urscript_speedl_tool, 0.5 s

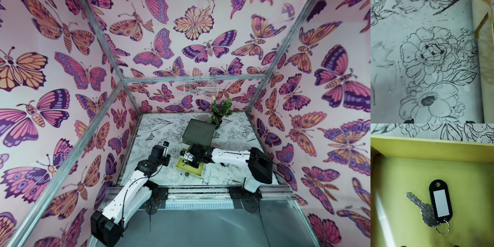R 14 814 301, -44 89 15, 29 -1 96, 36. L -149 755 324, 23 77 59, 93 0 -36, 38. Camera 877, -2 77 63, 100 3 0

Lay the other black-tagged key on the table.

speedl(in_tool([0.000, 0.000, 0.000, 0.01, 0.00, 0.00]), a=5) # right
rq_move(156) # right
speedl(in_tool([0.000, 0.000, 0.000, 0.00, 0.00, 0.00]), a=5) # left
rq_move(153) # left
